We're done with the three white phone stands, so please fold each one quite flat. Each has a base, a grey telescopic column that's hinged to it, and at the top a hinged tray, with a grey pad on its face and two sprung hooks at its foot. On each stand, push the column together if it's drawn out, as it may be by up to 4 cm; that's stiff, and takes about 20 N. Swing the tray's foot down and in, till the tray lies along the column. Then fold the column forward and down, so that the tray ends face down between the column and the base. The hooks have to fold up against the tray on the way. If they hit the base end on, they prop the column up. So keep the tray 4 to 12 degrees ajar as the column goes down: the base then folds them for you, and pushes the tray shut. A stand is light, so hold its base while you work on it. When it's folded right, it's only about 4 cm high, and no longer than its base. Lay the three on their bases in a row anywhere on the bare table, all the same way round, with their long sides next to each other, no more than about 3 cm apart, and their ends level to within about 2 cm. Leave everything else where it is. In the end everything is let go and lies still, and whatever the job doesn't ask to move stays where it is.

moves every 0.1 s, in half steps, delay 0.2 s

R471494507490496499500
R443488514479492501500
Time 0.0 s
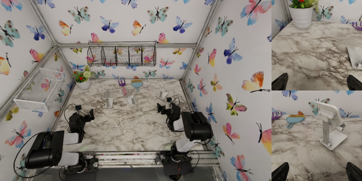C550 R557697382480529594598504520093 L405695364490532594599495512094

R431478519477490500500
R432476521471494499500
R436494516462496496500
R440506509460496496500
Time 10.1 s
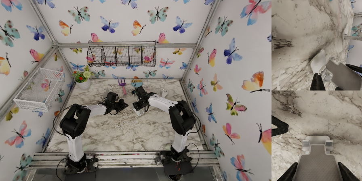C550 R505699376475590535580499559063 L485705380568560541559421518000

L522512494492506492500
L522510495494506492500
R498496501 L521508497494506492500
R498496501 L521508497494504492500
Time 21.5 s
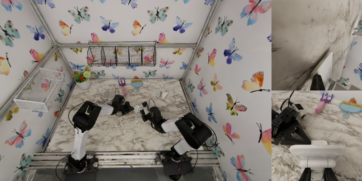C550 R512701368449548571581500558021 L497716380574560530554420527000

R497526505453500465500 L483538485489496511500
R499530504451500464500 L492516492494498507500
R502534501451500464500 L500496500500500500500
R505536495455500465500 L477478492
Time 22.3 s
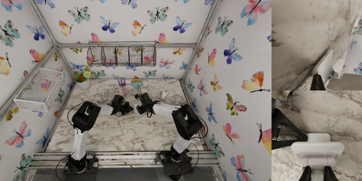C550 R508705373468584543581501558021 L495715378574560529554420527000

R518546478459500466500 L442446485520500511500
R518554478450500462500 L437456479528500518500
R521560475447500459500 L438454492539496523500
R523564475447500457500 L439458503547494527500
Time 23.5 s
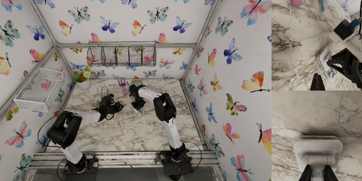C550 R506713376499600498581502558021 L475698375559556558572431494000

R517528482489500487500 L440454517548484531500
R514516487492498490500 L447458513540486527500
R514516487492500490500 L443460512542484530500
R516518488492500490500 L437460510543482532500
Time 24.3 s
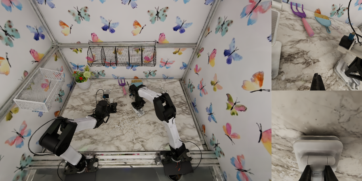C550 R506713376499600498581502558021 L462692377539544581589458481000

R514518487492500490500 L420456512544472536500
R514518487492498490500 L423460511539472533500
R514518487492498490500 L431466509534474530500
R514518487492500490500 L447474507525480521500
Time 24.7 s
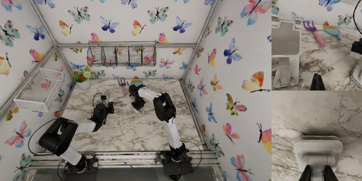C550 R506713376499600498581502558021 L454690379525533591596477482000

R514518487492500490500 L451484504518480519500
R514518487492500490500 L454490502514482516500
R516518488492500490500 L452492500514482516500
R516518488492500490500 L453496498512482516500
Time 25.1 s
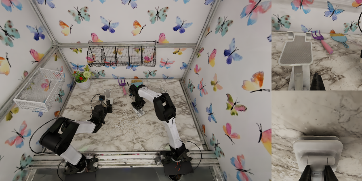C550 R506713376499600498581502558021 L449686380517524596598487486000

R514518487492500490500 L453496498512482516500
R514518487492498490500 L455492498512482516500
R514518487492498490500 L459494498509484513500
R514518487492500490500 L466496495506486510500
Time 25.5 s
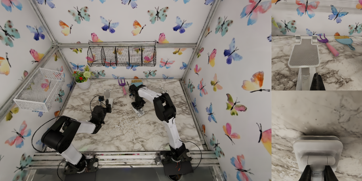C550 R506713376499600498581502558021 L446686381511520597599493490000

R514518487492500490500 L470498494504488507500
R514518487492500490500 L472500495502490507500
R514518487492500490500 L475504493500492506500
R514518487492500490500 L475504493500492506500
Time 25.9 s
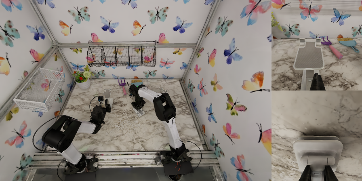C550 R506713376499600498581502558021 L445685381508517598600496492000

R516518488492500490500 L479502494501492504500
R516518488492500490500 L488496499
R514518487492498490500 L494494500
R514518487492498490500 L498496499
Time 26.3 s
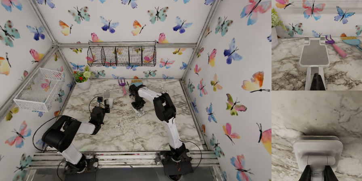C550 R506713376499600498581502558021 L442686380505518598600499495000

R514518487492498490500
R514518487492500490500
R514518487492500490500
R508478494497500495490
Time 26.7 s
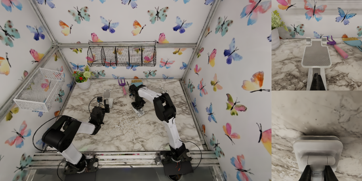C550 R506713376499600498581502558021 L441685380504517599600499497000

R501438498500500500490
R500416477500506500490
R502400455498512499490
R510420416495520497490
R510436393495524497490
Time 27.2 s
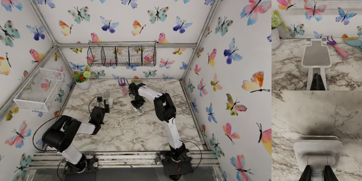C550 R505709378497600500583502556021 L441685380504517599600499497000

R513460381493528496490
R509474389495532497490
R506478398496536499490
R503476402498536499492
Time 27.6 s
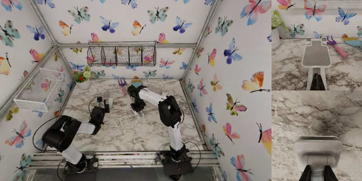C550 R505702363499600499588502547018 L441685380504517599600499497000

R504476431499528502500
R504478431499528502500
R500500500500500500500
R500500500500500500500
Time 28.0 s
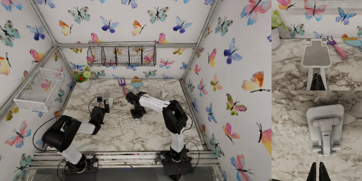C550 R505702350498600499594502534006 L441685380504517599600499497000

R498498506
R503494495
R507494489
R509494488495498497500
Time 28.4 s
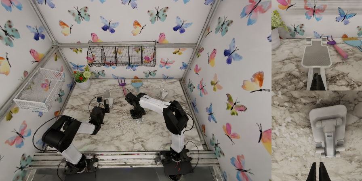C550 R503702351496600501595503532006 L441685380504517599600499497000

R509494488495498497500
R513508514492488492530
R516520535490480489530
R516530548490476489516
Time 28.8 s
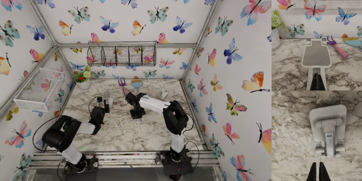C550 R504702350497600501595503532013 L441685380504517599600499497000

R518538540492476492500
R516534525492478492500
R509526519495482495500
R504524516497488497500
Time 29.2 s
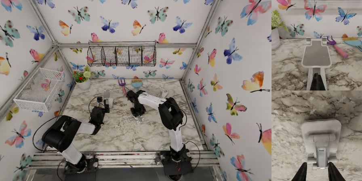C550 R506707357501600496592501540035 L441685380504517599600499497000

R506524510499492498500
R504522509
R502524507
R503528505
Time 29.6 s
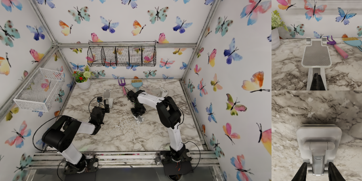C550 R506710358502600495589500545035 L441685380504517599600499497000

R506534502
R508532500
R509526498
R508520500
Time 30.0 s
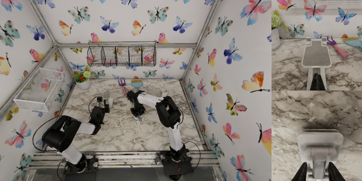C550 R505711359501600496589501546035 L441685380504517599600499497000

R508516500
R509516498
R509516498
R509516496
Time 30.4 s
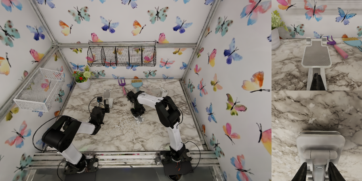C550 R505712359501600496589501546035 L441685380504517599600499497000

R507510498
R504504499
R504504499
R504504499
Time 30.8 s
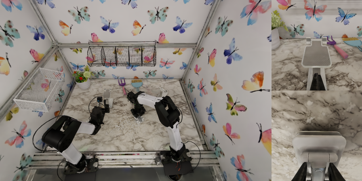C550 R506714359502600495589501546035 L441685380504517599600499497000

R504504499
R504504499
R506502493497498497481
R507498487497498497481
R505500489496498499489
R505500489497498497495
R505498489497498497495
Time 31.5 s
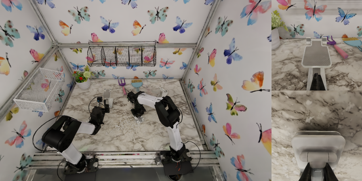C550 R506714359502600495589500546021 L441685380504517599600499497000

R505500489
R505500489497498497506
R505500489
R505498489
R505500489
R505468489497498497490
R507436489
R505412472497502497490
R499392465500508500490
R495404441503518503490
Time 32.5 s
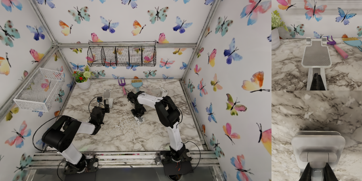C550 R508712358505600492588499547021 L441685380504517599600499497000

R490420421505528505490
R489442410503532505490
R492460405501536502490
R489468408501540504490
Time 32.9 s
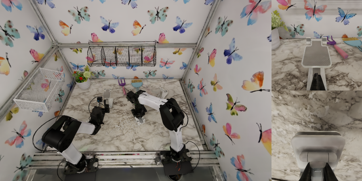C550 R508703350505600493591498541021 L441685380504517599600499497000

R487468410502542507490
R482482421504540509490
R480496435505536512490
R481500456505530512490
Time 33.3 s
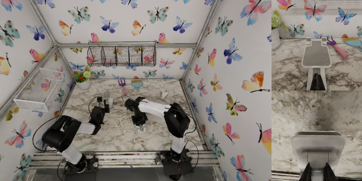C550 R509702335508599491596495528021 L441685380504517599600499497000

R479506478505522512490
R474504495507514514490
R475506500505508514490
R478506498503506513490
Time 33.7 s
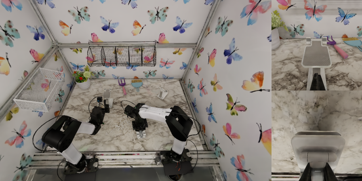C550 R509707328508599490598494516021 L441685380504517599600499497000

R478502496503504511490
R480502497502504509490
R482502497502504509490
R483504495500502508490
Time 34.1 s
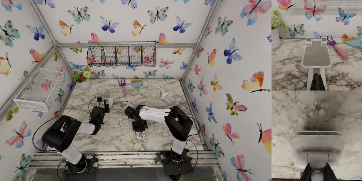C550 R509710328505600492599496514020 L441685380504517599600499497000

R485508494500502506490
R483504493498502506490
R483498495498502506490
R483492495500502506490
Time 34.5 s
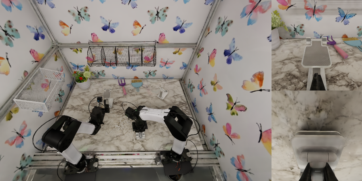C550 R509712328505600492599497514020 L441685380504517599600499497000

R485490494500502506490
R485490494500502506490
R485490494500502506490
R485490496500502506490
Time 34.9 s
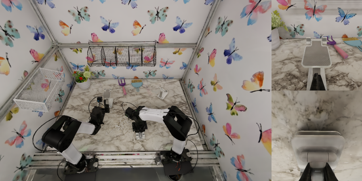C550 R509713328505600492599497514020 L441685380504517599600499497000

R488490497
R494490500
R497490503
R497490503
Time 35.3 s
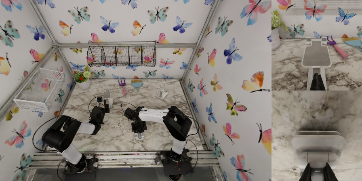C550 R507713327503600492599498513020 L441685380504517599600499497000

R497490503
R497492503
R499494502
R499496502
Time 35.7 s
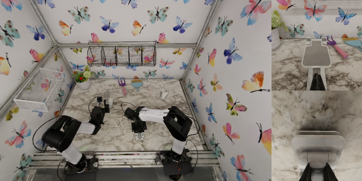C550 R507712327502600492599499513020 L441685380504517599600499497000

hold
hold
hold
hold
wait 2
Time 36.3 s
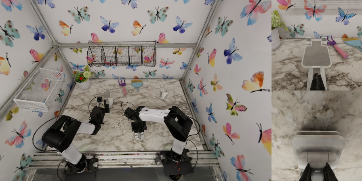C550 R507712327502600493599499513020 L441685380504517599600499497000

R500504500
R500508500
R500508500
R500508500
R500508500
R500508500
R500508500
R501508498
R502508499
R505508497
R505508497
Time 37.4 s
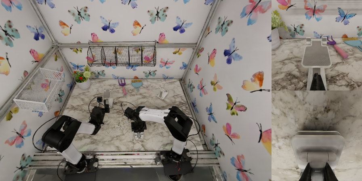C550 R506712328501600493599500513021 L441685380504517599600499497000

R505506497
R502504499
R502504499
R502504499
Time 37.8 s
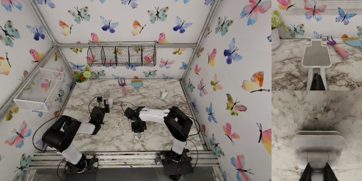C550 R506712328501600493599500513021 L441685380504517599600499497000

R502504499
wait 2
R501500498498498499522 L500500500500500500540
R501500498498500499522 L500500500500500500540
R501500498500500500516 L500500500500500500540
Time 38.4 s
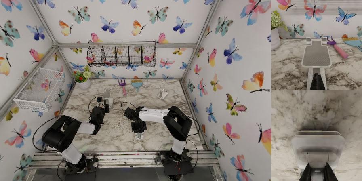C550 R506713327502600493599499513021 L441685380504517599600499497000

L500498500500500500540
L500498500500500500540
L500500500500500500527
L500498500500500500511
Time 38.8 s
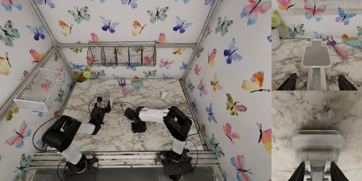C550 R506713327502600493599499513042 L441685380504517599600499497074

L499498502
hold
hold
hold
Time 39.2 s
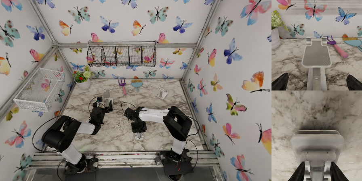C550 R507713327502600492599499513042 L441685380503517598600499497092

R503468503
R507438506
R507410506
R499412510
R522422520510496515500
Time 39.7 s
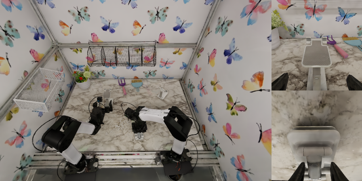C550 R507710327503600491599498513042 L441685380503517598600499497092

R546434529515492523500
R547446527515492523500
R545448535522488525500
R544456538526484526500
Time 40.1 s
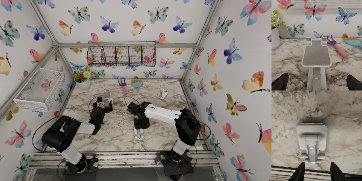C550 R511699330495600496599505512042 L441685380503517598600499497092

R540464535525484523500
R542456546533484523500
R540452552539482523500
R535458547536484520500
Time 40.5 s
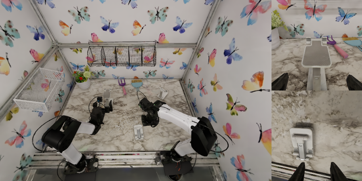C550 R520693334486599504598513515042 L441685380503517598600499497092

R537454549541484517500
R538450553546482514500
R531456547541486511500
R534450550545486508500
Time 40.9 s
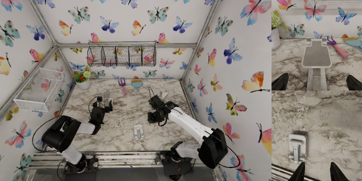C550 R529687340476595521596519522042 L441685380503517599600499497092

R537448555548484506500
R533456548542488505500
R530452549545488502500
R525452546544486499500
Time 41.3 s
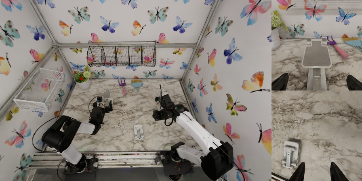C550 R538682346473589537595517527042 L441685380503517599600499497092

R527452546544488497500
R518458540535492499500
R513460537533492499500
R512464534530492497500
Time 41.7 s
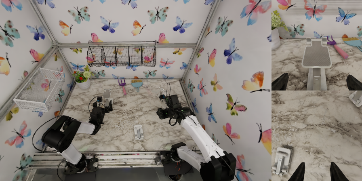C550 R544678350473583550594511532042 L441685380503517599600499497092

R514464533530494497500
R510464532528494497500
R506464531527494499500
R507466529525496498500
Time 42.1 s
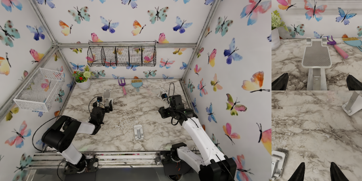C550 R546676352474579555594507534042 L441685380503517599600499497092

R507466529525496498500
R509466527525496498500
R506468524523498500500
R501470521518498501500
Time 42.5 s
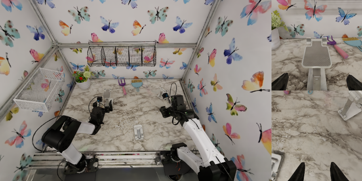C550 R548675354475576560594503535042 L441685380503517599600499497092

R497472520516496502500
R495474519516496502500
R495474519516498502500
R495474519516498502500
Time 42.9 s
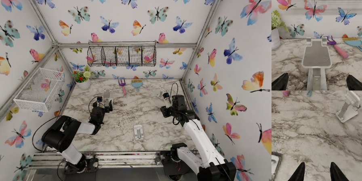C550 R549674355476575562593501536042 L441685380503517599600499497092

R496478515512498501500
R497484510508498502500
R498490506
R499494502
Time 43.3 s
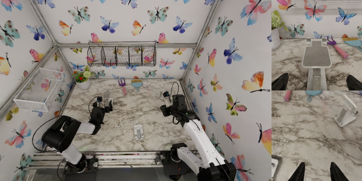C550 R549672357475571565593499536042 L441685380503517599600499497092

R500496500
R500496500
hold
hold
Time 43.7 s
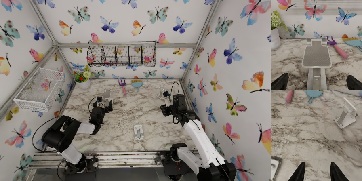C550 R549671357474570566593499537042 L441685380503517599600499497092

L499506527
L497508549
L498516562
L501526550
L505530536495502503500
L507526529495502503500
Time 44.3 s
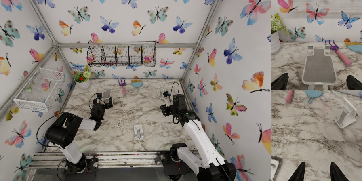C550 R549671357474570566593499537042 L440683387502514599600498499092

L505526526495502503500
L505526522493502502500
L501528519493502502500
L502530517493502504500
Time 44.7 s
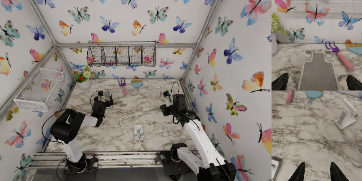C550 R549671358474570567593499537042 L441684393502514599600497498092

L504532518493502504500
L504532518493502504500
L503530511493502504500
L503528505493502504500
